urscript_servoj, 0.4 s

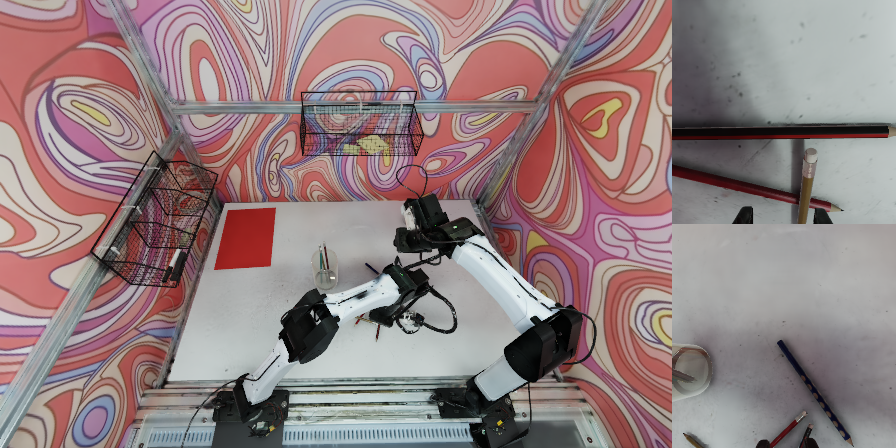R joints 24 95 92 -53 -4 22, 382 -119 226, 48 29 -83, 13 -96 -26, 15. L joints -62 130 112 -75 -8 49, 228 -58 57, 9 12 -99, -94 33 -4, 26. Camera -84 69 904, 62 0 -78, -1 -100 -1
servoj([0.4237, 1.6612, 1.5995, -0.9284, -0.0671, 0.3780]) # right
rq_move(212) # right
servoj([-1.0785, 2.2711, 1.9515, -1.3057, -0.1361, 0.8484]) # left
rq_move(184) # left

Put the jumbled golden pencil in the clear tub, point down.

servoj([0.4225, 1.6644, 1.6259, -0.9801, -0.0630, 0.3968]) # right
rq_move(214) # right
servoj([-1.0774, 2.2957, 1.9658, -1.3701, -0.1372, 0.8622]) # left
